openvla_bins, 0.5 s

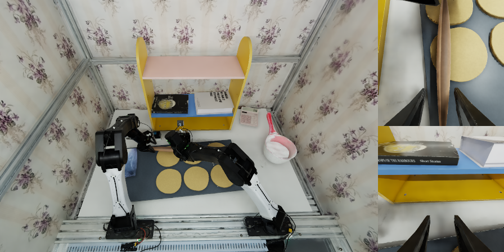R -42 38 990, 1 -45 89, 100 0 -1, 42. L -201 119 987, 57 53 62, -3 77 -63, 51. Camera 874, 1 -65 -76

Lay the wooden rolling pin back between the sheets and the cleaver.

128 127 128 128 127 129 119 127 128 128 127 127 129 148
